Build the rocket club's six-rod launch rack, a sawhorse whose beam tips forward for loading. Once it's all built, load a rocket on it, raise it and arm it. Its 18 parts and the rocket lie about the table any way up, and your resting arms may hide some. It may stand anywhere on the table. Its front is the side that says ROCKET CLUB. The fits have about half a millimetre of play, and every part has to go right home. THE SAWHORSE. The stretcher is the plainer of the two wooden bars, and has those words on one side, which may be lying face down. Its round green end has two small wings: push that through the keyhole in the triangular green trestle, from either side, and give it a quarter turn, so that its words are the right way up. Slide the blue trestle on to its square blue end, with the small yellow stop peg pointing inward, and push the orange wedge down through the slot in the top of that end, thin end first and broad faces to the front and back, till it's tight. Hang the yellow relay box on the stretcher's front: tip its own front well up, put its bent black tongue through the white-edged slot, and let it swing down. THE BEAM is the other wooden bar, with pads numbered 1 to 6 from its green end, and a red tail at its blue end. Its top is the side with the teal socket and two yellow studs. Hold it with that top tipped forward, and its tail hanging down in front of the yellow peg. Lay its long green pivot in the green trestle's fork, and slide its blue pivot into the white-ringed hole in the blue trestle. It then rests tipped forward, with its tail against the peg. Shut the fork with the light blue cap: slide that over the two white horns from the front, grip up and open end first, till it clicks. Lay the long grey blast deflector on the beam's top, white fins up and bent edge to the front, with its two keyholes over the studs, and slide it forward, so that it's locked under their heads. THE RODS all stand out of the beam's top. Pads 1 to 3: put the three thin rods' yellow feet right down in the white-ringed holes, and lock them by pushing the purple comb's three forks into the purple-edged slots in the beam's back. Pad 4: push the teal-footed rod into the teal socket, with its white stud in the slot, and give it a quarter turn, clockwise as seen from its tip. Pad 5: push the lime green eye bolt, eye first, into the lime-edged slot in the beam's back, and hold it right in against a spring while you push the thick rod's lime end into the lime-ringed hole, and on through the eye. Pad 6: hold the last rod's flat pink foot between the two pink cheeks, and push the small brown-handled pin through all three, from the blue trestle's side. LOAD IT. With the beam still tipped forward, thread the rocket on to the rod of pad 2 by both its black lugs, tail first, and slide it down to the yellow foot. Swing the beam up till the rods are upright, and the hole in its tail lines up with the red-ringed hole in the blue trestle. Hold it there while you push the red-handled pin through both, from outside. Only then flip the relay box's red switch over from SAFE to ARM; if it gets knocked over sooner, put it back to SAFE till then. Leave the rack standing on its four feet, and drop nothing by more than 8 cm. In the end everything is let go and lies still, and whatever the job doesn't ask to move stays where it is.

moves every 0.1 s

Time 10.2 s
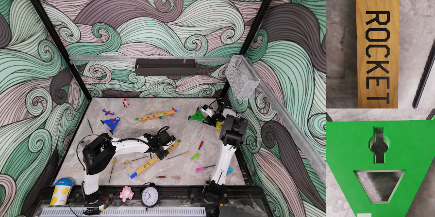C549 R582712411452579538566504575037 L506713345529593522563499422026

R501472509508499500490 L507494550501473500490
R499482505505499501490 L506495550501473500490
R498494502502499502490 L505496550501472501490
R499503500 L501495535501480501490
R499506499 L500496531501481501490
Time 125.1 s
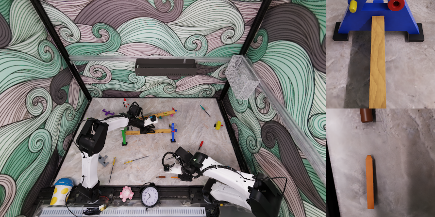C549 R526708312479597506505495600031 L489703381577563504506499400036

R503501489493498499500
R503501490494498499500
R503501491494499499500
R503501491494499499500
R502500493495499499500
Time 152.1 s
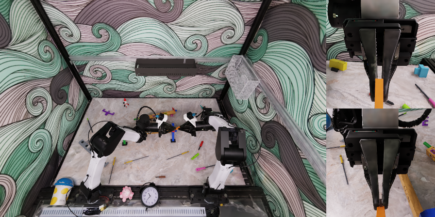C549 R526675368404528505507509599006 L521677367600497492492490401006

R500501501500500500494
R500501501500500500494
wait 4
L500499500500500500526
L500499500500500500526
L500499500500500500519
hold
hold
hold
R515498502500499497494 L490500501
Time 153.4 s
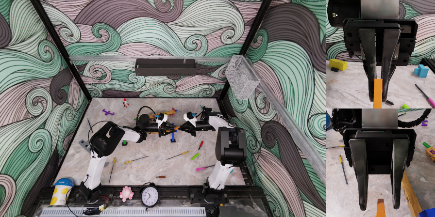C549 R526675368404528504507508599006 L521677367600497492492490401030

R530496504500498494494 L480500502
R539496503499498491494 L473501502
R533501500497495486494 L463502500503498500500
R518505495495491482494 L458500497506497499500
R507506493495490485494 L467497495507498498500
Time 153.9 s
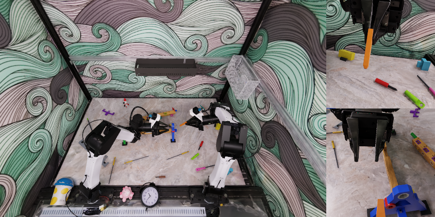C549 R537672375408538504506502600006 L509679370600499497497487401030

R502509496494490482494 L469499496512493499500
R500512500493491479494 L468503495515489500500
R499513508494491475494 L478507493518485501500
R499514509495493473494 L491505497521482502500
R502515510495496472494 L503505500522480503500
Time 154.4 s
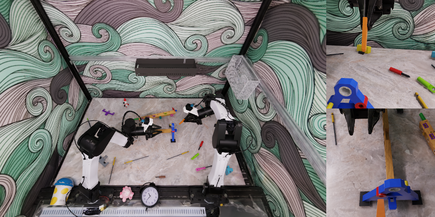C549 R534673380419559496494499600006 L500683368599501511511501401030

R504516511496498471494 L508505499522479505500
R504517513497500471494 L510506498521480507500
R504519514499501471494 L509506501521479509500
R499531509499502474494 L506506503520479510500
R494540506500502477494 L504508503518480511500
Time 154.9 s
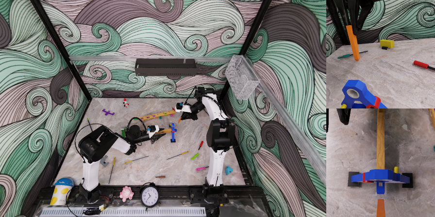C549 R530677386440579495490499600006 L506685366595505532530525408030

R495539504500503482494 L501509503514484510500
R495539503501503486494 L500511503513484511500
R494535505502503489494 L501512502514483513500
R494531503502503491494 L503514499515483515500
R492526502503502494494 L504514498515483517500
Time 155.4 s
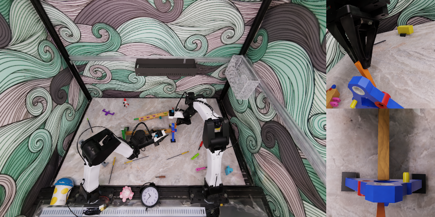C549 R524690385449586494490501599006 L510689366587510549540544420030

R497517503503503495494 L502514500515482518500
R502509503503503496494 L500513501515482519500
R505502504503502496494 L501512502516482519500
R504500502502502497494 L502510503516483520500
R504500501502501497494 L502509504516483520500
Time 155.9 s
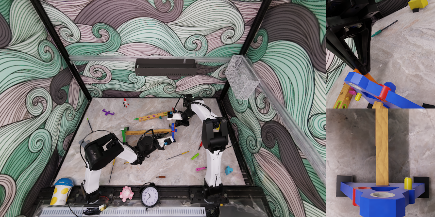C549 R523694385451587495491501600006 L514692364574517565541566437030

R504500500501501497494 L502514504514484521500
R504499499501501497494 L501519503513484523500
R503498499 L500524502512484524500
R502497499 L500525501512484525500
R501496500 L499525501512485525500
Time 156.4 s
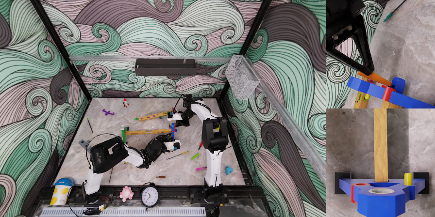C549 R524695385453588496493501600006 L518694364558520579533583455030

R500496499 L497520501508489519500
R500498499 L496519501508489518500
L496518501507490518500
L499517499507491517500
L500518497507491518500
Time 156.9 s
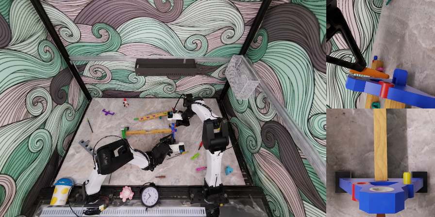C549 R524694385453588497493500600006 L519697365545521587521592467030

L500519497507491518500
L500519498507491518500
L497517498505493514500
L495515498503495510500
L494513499501497507500
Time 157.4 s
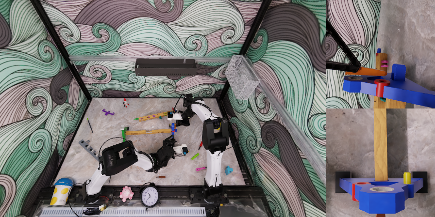C549 R524694385453588497493500600006 L520699365537520591510596474030

L496512498500498505500
L497512498500499505500
L498511498500499504500
L499510498500499503500
L500507497
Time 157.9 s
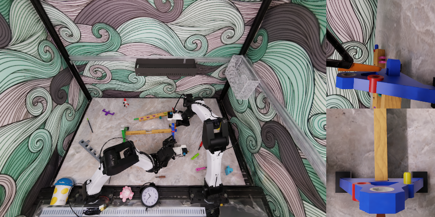C549 R524694385453588497493500600006 L519702365534522592507597475031

L500503498
hold
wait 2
R499503500
R497505500
R497507501
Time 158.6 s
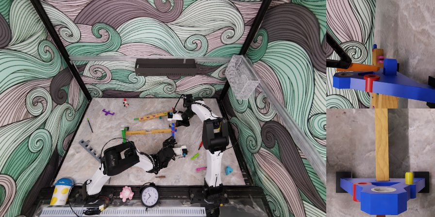C549 R524694385453588496493500600006 L519702364534522592506597475031

R495507502
R496506502
R497505501
R498505501
R499504501
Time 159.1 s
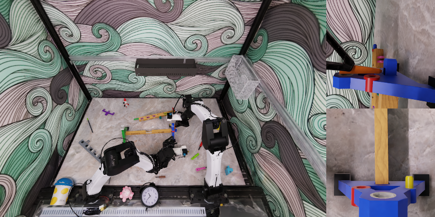C549 R523695385453588497492499600006 L519702364534522592506597475031

R499504501
R499504501
R499503501
R499503500
R499503500
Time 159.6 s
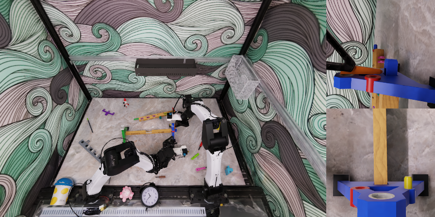C549 R523695385453588497493499600006 L519702364534521592506597475031

R500503500
R500503500
R500503500
R500502500
hold
hold
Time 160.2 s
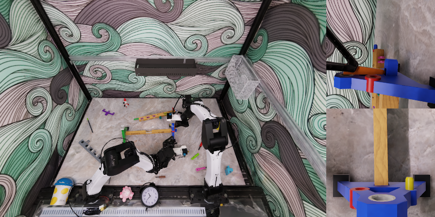C549 R523696385453588497493500600006 L519702364534521592506597475031

hold
R500501501
R501502501
R501502501501500500494
R502503501
R502503501
R502501501
R502502500
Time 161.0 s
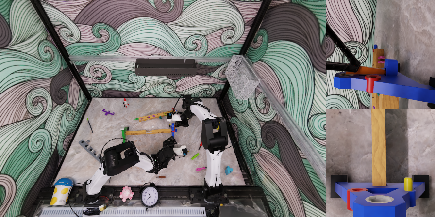C549 R523697386453588497493499600006 L519702364534521592506597475031

R502503500
R502505500
R502505500
R502504500
R502503500
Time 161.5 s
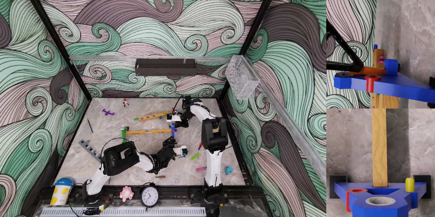C549 R523698385453588497493499600006 L519702364534521592506597475031

R502502501
R502501501
R502501500
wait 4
R500504500
R500509500
R500512501
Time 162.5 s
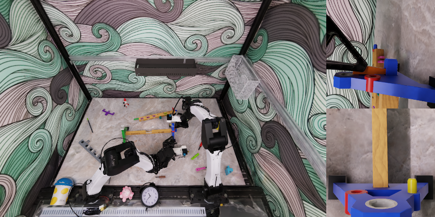C549 R523699385453588497493499600006 L519702364534521592506597475031

R500513501
R501513501
R501512501
R501509501
R500509501
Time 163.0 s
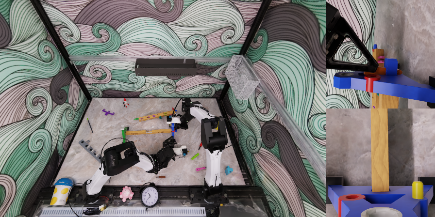C549 R523703385453588497493499600006 L519702364534521592506597475031

R500510501
R501512501
R501514501
R501514501
R501514501
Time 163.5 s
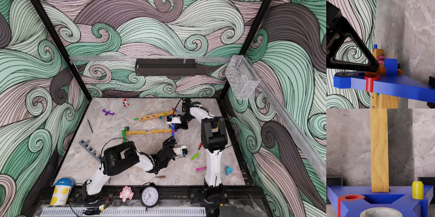C549 R523703385452588497493499600006 L519702364534521592506597475031

R502514501
R502514501
R502514501
R502514501
R502514501
R502513501
R502514501
R502514501
R502514501
R502514501
R502514501
R502510501
R501506501500500499494
R501503500
R500500500500500500494
R500500500500500500527
R500500500500500500527
R500500500500500500520
hold
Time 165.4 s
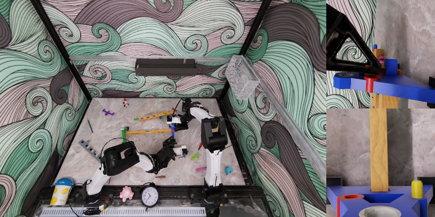C549 R523703385452588497493499600031 L519702364534521592506597475031

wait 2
R507487500
R515474501
R527470504500501497505
R538469507500503495505
R531478503500503495500
R534489500498503492509
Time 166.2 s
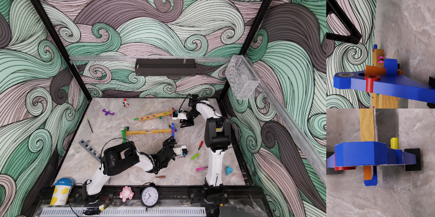C549 R533697388454589499498500600038 L519702364534521592506597475031

R538496500498504490509
R543497505498505488505
R536499505499505489500
R539502506498506488509
R541504505497506488509
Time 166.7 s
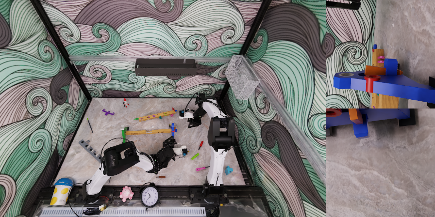C549 R547697390463593501505501600050 L519702364534521592506597475031

R545505507497506487505
R537503505498505489500
R540503504497505488510
R541502505497506487510
R546503507497507486505
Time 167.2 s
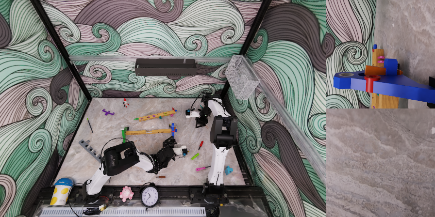C549 R561699394475597501514502599062 L519702364534521592506597475031

R537502504497505489500
R540502503497506488509
R542502504497506488509
R547503506497507486505
R537502504497506489500
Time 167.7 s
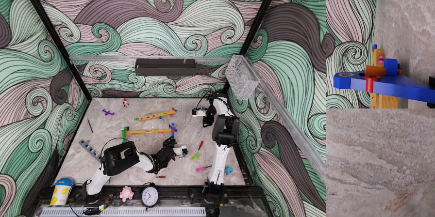C549 R576702397487599501522502597070 L519702364534521592506597475031

R540502502496507488509
R542502502496507488509
R546502505496508487505
R537502502496506489500
R535501500496506489509
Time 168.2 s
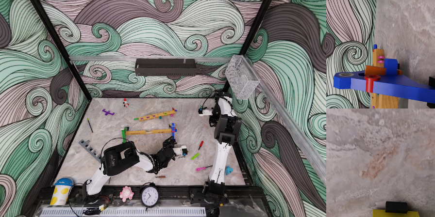C549 R591704400498600499531501595080 L519702364534521592506597475031

R529500498496506490509
R528499500497505491505
R524499500497505492500
R520499498497504493500
R517499498497503494500
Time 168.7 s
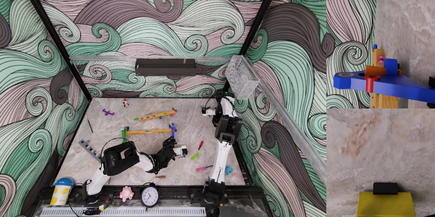C549 R599705401506600498535500594086 L519702364534521592506597475031

R516498497497503494500
R516498498497503495500
R515498498497503495500
R514499497498503495500
R511499496498503496500
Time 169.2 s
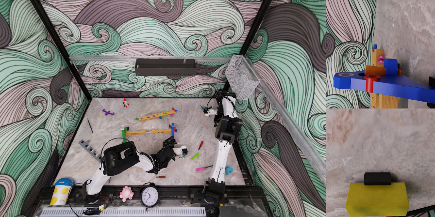C549 R603705402509600497537500593086 L519702364534521592506597475031

R508498496498502496500
R506498496498502497500
R505498497498501497500
R505498497498501497500
R505498497498501497500
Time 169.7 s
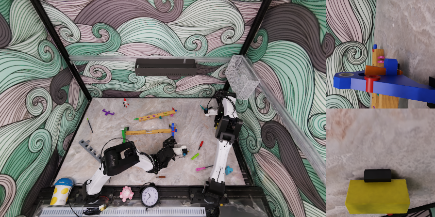C549 R604705402510599496538500593086 L519702364534521592506597475031

R504498498
R503499498
hold
hold
hold
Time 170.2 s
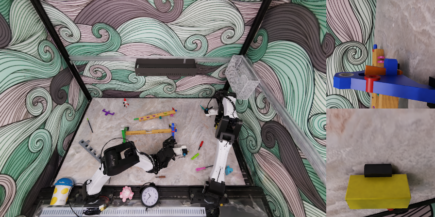C549 R605705401512599495539500592086 L519702364534521592506597475031

hold
R501509499
R503516498501499501500
R504520497
R505510501503498500500
R505500508506498499500
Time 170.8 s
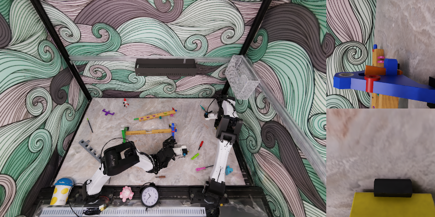C549 R605713398510599489540506592086 L519702364534521592506597475031

R503497510507497498500
R502499506505497499500
R501498505505498499500
R502495507505498499500
R502495507505498499500
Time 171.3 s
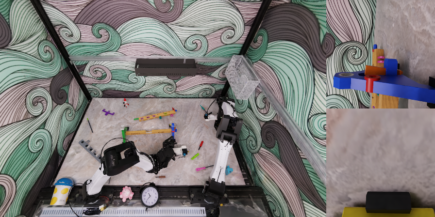C549 R606717398511599491539504592086 L519702364534521592506597475031

R502494506505498499500
R501494505504498499500
R500493504504498499500
R500493504504498499500
R500493503503498499500
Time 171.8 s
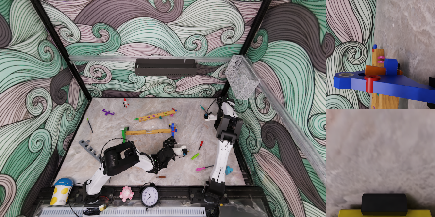C549 R606718399511599493539503592086 L519702364534521592506597475031

R500493504503498500500
R500493503503498500500
R500493504503498500500
R500493503503499500500
R500493503
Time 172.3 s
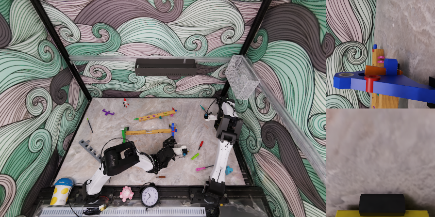C549 R607718399512599494537501593086 L519702364534521592506597475031

R499493502
R499493502
R499495501
R499498500
hold
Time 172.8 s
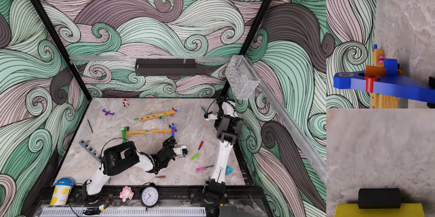C549 R606716400511599496537500593086 L519702364534521592506597475031

R500499499500500500460
R500499499500500500460
R500499499500500500460
R500500499499500500460
R500500499499500500460
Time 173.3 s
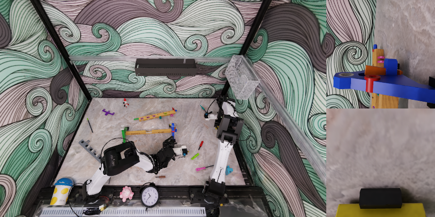C549 R606716400511599496537500593064 L519702364534521592506597475031

R500500499499500500460
hold
hold
hold
hold
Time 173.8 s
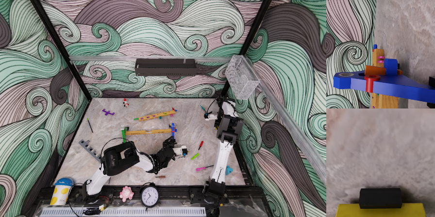C549 R606716399511599495537501593064 L519702364534521592506597475031

hold
R501501501
R501502500
R500503500
R500504499
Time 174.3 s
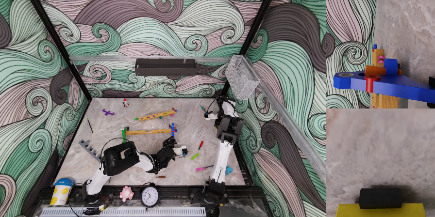C549 R606715400511599496537500593064 L519702364534521592506597475031

R500504499
R500504499
R500504499
R500504499
R500489499 L494496507498499493500
R499473499 L488492513497499485500
R499474500 L490491511497499486500
R487480499503504503490 L488484515497499481505
R475489496505509506490 L489476516498499476500
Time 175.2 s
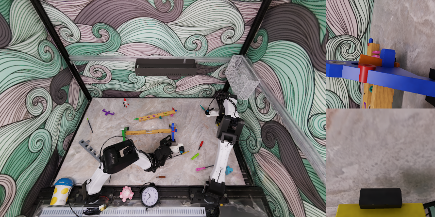C549 R607708402512599498538497593064 L515705367534523591514595471033

R464488498509513510490 L487472517497500472500
R457477510516516510490 L485470520497499470500
R453471519521517512490 L486470520497499469500
R452473520521518514490 L487470519497500469500
R452477519520519516490 L487471517497500469506
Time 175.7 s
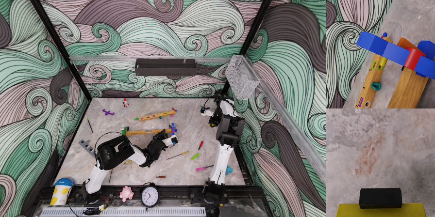C549 R592705398498600506555496583064 L507699375536517592545583467036

R452480518518519517490 L487471517497500469506
R451479519517518519490 L486471517497500469505
R449477521517517520490 L486471517497501469500
R449475521516517522490 L485471517497501469500
R448474519515517523490 L485471518498501469500
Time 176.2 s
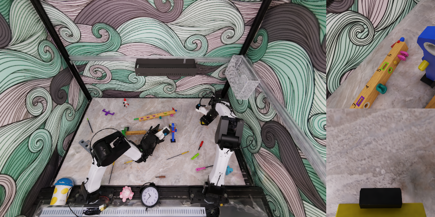C549 R575702400481596521572499569064 L500694383538511592570562464042

R447473519513516524490 L486471517498500470505
R446473518512515525490 L486471517498500470505
R446472519511513526490 L485472516497501470500
R445472517510512527490 L484472516497501470500
R445470517508511528490 L483472516497501470500
